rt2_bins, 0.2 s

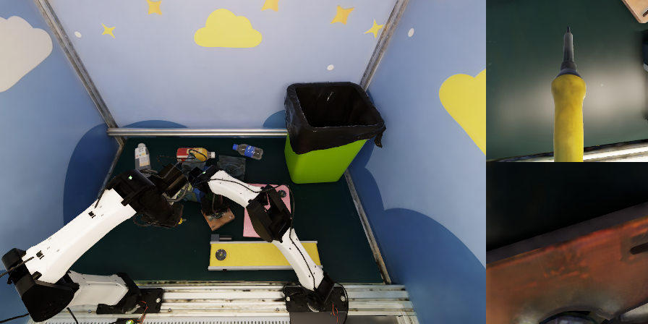R 306 40 31, -2 -2 -100, 24 -97 2, 39. L 186 163 214, 14 -2 -99, -18 -98 0, 14. Camera -121 -53 879, 64 -2 -77, -1 -100 1

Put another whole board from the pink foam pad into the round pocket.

0 128 128 128 128 128 128 179 128 128 128 128 128 128 254
